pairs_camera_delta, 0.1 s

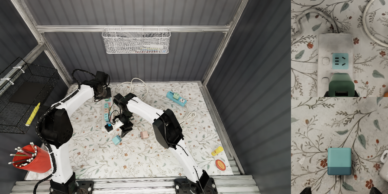R -152 205 754, -38 82 42, -69 -56 47, 68. L -274 -9 871, -9 16 98, 98 -15 12, 25. Camera 793, 0 -63 -77

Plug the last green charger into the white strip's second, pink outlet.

R: position x=-1 y=+1 z=-2 rotation rx=-0.4 ry=-0.2 rz=+0.0 grip=+1 | L: position x=+0 y=+0 z=-2 rotation rx=+0.2 ry=+0.2 rz=-0.2 grip=-16
